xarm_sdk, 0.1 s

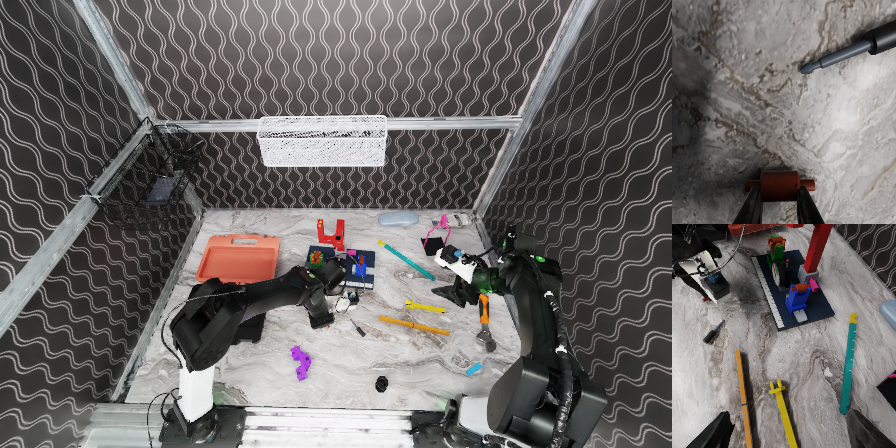R 300 -287 224, 41 65 -64, 89 -44 12, 74. L 273 20 25, 5 -15 -99, -96 -28 0, 24. Camera -82 -44 870, 66 4 -75, 3 -100 -3
right.set_servo_cartesian([299.7, -286.6, 223.8, 169.1, -49.3, 72.0])
right.set_gripper_position(665)
left.set_servo_cartesian([272.6, 19.8, 24.8, -179.8, -9.0, -73.6])
left.set_gripper_position(214)

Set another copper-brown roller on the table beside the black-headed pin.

right.set_servo_cartesian([299.5, -286.5, 223.7, 169.4, -49.2, 71.8])
right.set_gripper_position(670)
left.set_servo_cartesian([272.6, 19.9, 27.6, -179.9, -8.9, -73.6])
left.set_gripper_position(486)
